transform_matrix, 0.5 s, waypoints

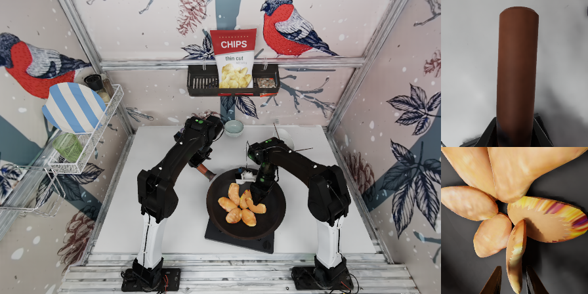R 251 -91 108, -43 20 -88, 73 -51 -46, 25. L 391 162 182, 19 29 -94, 80 -60 -2, 31. Camera -119 51 884, 64 0 -77, -1 -100 -1
right matrix: 0.539 0.727 -0.425 0.251 0.839 -0.508 0.195 -0.091 -0.074 -0.462 -0.884 0.108; gripper: 0.025
left matrix: 0.566 0.801 0.195 0.391 0.748 -0.598 0.287 0.162 0.347 -0.017 -0.938 0.182; gripper: 0.031

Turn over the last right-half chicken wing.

right matrix: 0.654 0.684 -0.323 0.239 0.744 -0.660 0.106 -0.086 -0.141 -0.310 -0.940 0.128; gripper: 0.055
left matrix: 0.565 0.802 0.194 0.391 0.749 -0.597 0.287 0.162 0.346 -0.017 -0.938 0.182; gripper: 0.025
